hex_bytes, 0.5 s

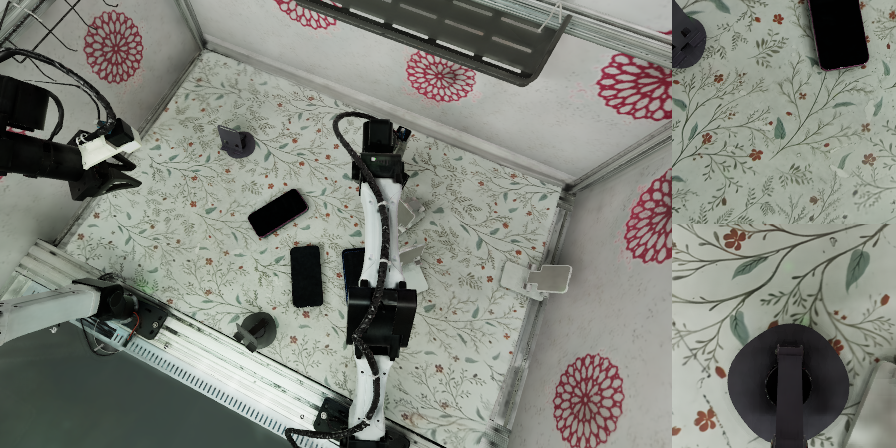R 113 753 348, 23 91 34, 87 -3 -50, 58. L -382 580 280, 46 86 21, 39 2 -92, 31. Camera 853, 0 95 30, 100 0 0

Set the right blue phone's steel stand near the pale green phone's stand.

60E58366A91A8DF78B8B5800800800800800800A76
